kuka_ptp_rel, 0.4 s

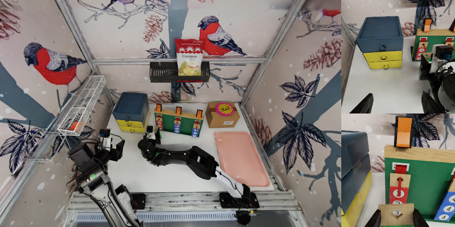R joints 68 144 106 27 76 7, 378 160 153, 98 -16 -7, -16 -99 6, 42. L joints 41 35 55 -56 47 28, 210 322 304, 89 -19 -42, -21 -98 0, 59. Camera -116 61 899, 64 0 -77, -1 -100 -1

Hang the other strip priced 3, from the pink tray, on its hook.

R: PTP_REL {A1 -0.44, A2 0.07, A3 0.49, A4 0.12, A5 0.10, A6 -0.31}
R: GRIP(36.5)
L: GRIP(59.9)
